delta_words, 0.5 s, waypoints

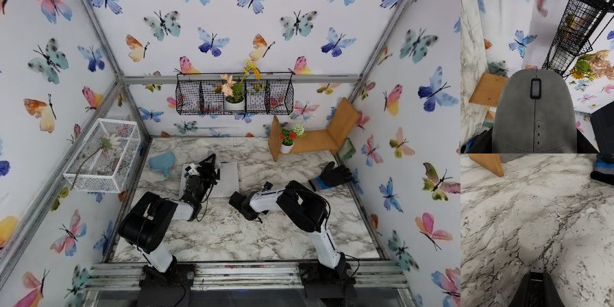R 181 871 453, 56 49 67, 77 -1 -64, 13. L -67 681 526, 38 -5 92, -25 -97 5, 62. Camera 884, 0 77 64, 100 0 0

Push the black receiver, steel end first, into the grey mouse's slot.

R right 3 near 1 tipaway 0 close 10 L right 0 tipaway 0 close 10
